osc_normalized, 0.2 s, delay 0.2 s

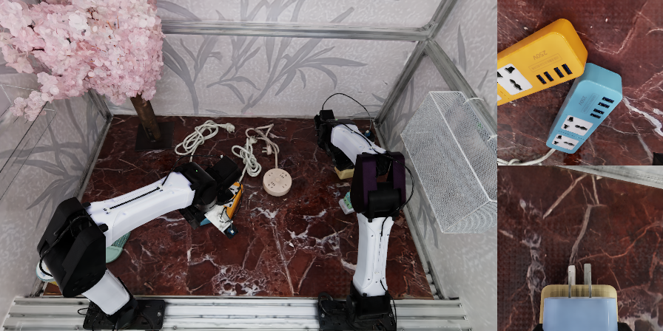R 473 -366 80, 16 -63 -76, -97 -25 0, 41. L 268 103 121, 29 7 -95, -66 74 -15, 92. Camera -94 1 854, 57 -2 -82, 0 -100 2

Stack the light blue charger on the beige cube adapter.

[0.002, -0.007, 0.002, -0.014, 0.004, -0.003, 0.33, 0.000, 0.000, 0.000, 0.000, 0.000, 0.000, -1.00]
